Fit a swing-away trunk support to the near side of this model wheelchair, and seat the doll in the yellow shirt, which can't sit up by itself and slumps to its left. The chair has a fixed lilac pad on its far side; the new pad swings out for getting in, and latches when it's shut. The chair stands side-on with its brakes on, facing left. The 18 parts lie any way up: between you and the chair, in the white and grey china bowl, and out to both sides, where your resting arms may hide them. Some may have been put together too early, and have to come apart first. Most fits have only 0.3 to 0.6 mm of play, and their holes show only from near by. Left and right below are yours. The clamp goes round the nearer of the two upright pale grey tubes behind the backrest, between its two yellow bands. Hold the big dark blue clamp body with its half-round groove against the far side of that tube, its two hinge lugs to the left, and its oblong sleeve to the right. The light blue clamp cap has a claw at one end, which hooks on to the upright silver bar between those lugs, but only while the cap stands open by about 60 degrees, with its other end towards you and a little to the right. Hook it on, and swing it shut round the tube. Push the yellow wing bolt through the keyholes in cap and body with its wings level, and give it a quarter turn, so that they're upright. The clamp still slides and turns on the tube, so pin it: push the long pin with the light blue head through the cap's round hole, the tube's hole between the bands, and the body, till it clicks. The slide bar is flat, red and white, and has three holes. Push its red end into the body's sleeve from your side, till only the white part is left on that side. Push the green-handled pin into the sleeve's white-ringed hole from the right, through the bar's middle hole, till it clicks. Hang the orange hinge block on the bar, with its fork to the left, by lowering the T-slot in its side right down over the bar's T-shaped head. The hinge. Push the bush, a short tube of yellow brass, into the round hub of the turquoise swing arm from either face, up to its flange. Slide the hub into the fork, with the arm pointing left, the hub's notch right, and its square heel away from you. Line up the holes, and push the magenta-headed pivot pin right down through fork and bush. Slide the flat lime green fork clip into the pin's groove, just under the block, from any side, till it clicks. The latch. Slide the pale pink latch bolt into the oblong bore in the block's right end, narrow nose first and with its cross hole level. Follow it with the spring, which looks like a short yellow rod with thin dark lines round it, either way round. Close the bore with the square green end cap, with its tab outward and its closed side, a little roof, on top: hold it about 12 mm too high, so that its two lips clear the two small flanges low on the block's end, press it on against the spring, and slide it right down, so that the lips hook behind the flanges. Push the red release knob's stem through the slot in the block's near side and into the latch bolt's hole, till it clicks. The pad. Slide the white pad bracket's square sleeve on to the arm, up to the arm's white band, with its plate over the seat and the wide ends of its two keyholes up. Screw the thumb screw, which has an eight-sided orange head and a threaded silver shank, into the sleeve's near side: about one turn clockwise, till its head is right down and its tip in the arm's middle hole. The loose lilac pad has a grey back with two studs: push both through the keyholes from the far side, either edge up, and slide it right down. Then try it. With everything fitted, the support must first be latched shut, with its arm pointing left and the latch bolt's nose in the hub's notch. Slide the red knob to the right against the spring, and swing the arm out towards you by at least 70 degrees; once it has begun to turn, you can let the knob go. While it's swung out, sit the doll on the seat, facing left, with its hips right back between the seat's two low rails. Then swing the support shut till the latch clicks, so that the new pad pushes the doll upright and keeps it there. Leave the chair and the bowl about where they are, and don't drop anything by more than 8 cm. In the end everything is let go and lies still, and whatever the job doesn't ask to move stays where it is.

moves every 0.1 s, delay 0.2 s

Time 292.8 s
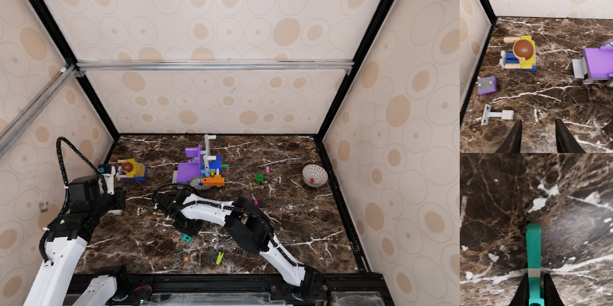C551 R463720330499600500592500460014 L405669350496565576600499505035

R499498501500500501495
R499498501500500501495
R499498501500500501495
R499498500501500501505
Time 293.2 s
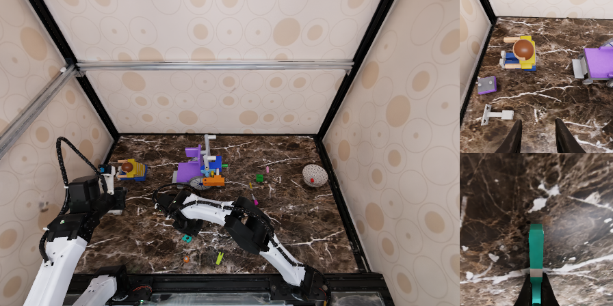C551 R463720330499600500592501460009 L405669350496565576600499505035

R499498500
R499498500
R499498500
R499498501
R499498500
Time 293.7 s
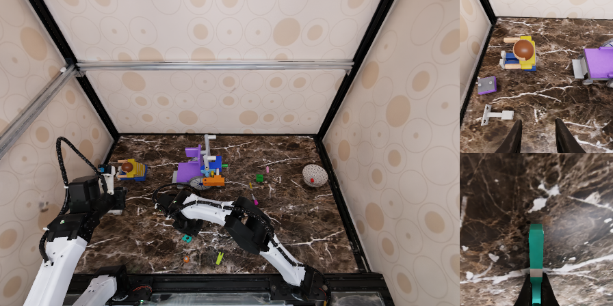C551 R463720330499600500592501460010 L405669350496565576600499505035

R499498501
R499498501
R499498501
R499498501
R499498500
R499498500
R499498501
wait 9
R499486501500499500500
R499473502501498500500
R498462508508488503500 L507498501496501494500
R501458512514478505500 L513497502491502488500
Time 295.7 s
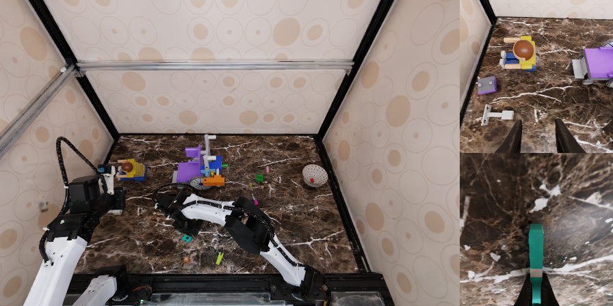C551 R462718331498600501592502461010 L405669350496565576600499505035

R504458517522468506500 L523494503484502478500
R503462522528461506500 L532496500478502471500
R500467525533457504500 L541497495471501463495
R497468527536456503500 L548499489465500458495
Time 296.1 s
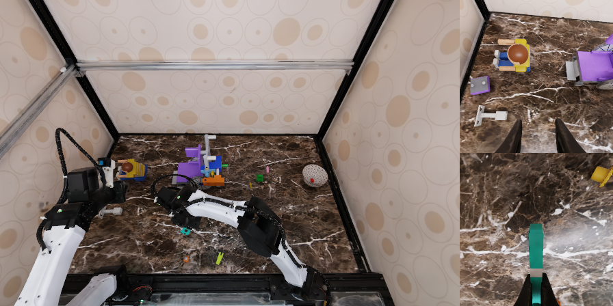C551 R463704335488598517598515484010 L408664355506571570599486505035

R493466530538455504500 L552497484461499455493
R490462531538454506500 L553495480459498454495
R488458534539453507500 L554493478457498453495
R486456536539453508500 L554489476456497453500
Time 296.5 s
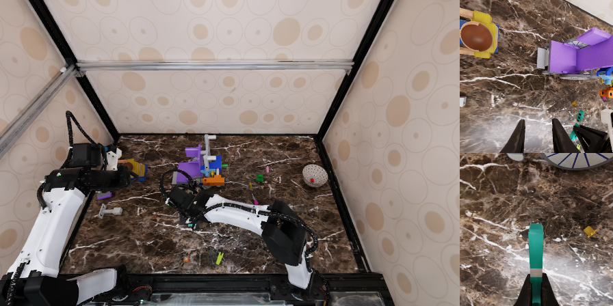C551 R466697340475590536595516526010 L418661358532580551589457512027

R486453535540453508500 L554484478456497452500
R483452529541452509500 L553479480456497452500
R484451522541454509500 L550475483457496454500
R484449517542456509500 L546472487457495457500
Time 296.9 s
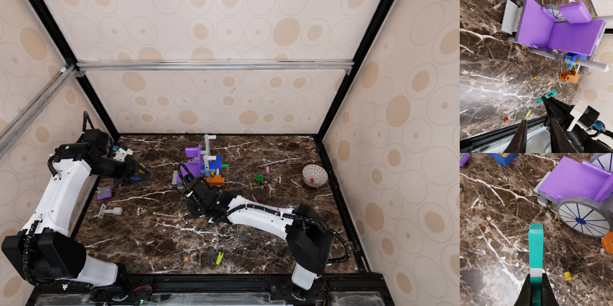C551 R468686351450571550571502570010 L433658358567571520561431539024

R486450511540461509500 L542474489458495464500
R488452507539465509500 L539477490459495469500
R490457502535471508500 L536486488463496477500
R492462499532475507500 L533492487466497484500
